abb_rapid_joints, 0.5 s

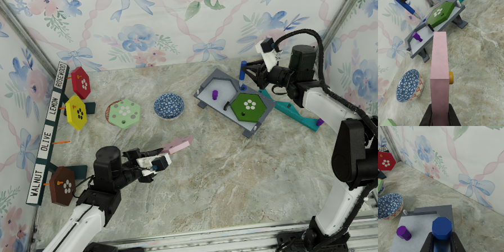R joints 1 115 83 7 -44 -11, 548 -184 202, 65 70 -31, 70 -70 -11, 19. L joints -15 65 25 11 32 55, 287 129 150, 56 -72 -41, -78 -29 -56, 15. Camera 3 52 853, 47 -2 -88, -9 -100 -2
T_ROB_R: MoveAbsJ [0.9,114.6,82.7,7.3,-44.2,-11.2], vmax, fine, tool0;
T_ROB_R: g_MoveTo 18.5;
T_ROB_L: MoveAbsJ [-15.0,64.6,25.1,11.1,31.7,54.5], vmax, fine, tool0;
T_ROB_L: g_MoveTo 14.9;

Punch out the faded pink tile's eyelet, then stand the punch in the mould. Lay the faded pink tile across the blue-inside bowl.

T_ROB_R: MoveAbsJ [0.9,114.6,82.6,7.9,-44.9,-12.0], vmax, fine, tool0;
T_ROB_R: g_MoveTo 0.0;
T_ROB_L: MoveAbsJ [-14.1,65.7,26.9,9.3,34.3,-6.9], vmax, fine, tool0;
T_ROB_L: g_MoveTo 0.0;
